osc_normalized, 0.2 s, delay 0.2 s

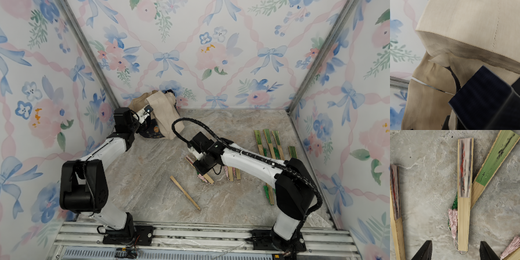R 271 1 117, 22 24 -95, 69 -72 -2, 47. L 500 328 215, 92 6 -39, -27 -62 -74, 6. Camera -94 2 850, 62 4 -78, 3 -100 -3

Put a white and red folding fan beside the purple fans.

[0.000, -0.002, -0.004, 0.000, 0.000, 0.000, -0.02, 0.000, 0.000, 0.000, 0.000, 0.000, 0.000, 1.00]
